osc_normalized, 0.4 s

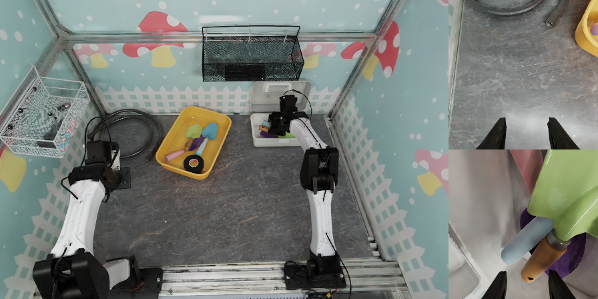R 621 -227 66, 55 20 -81, -83 3 -56, 43. L 288 353 170, 42 8 -91, 14 -99 -2, 43. Camera -118 27 940, 57 -4 -82, -2 -100 3

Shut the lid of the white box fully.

[-0.161, -0.089, 0.208, -0.047, -0.096, -0.040, -0.23, 0.000, 0.000, 0.000, 0.000, 0.000, 0.000, 0.06]
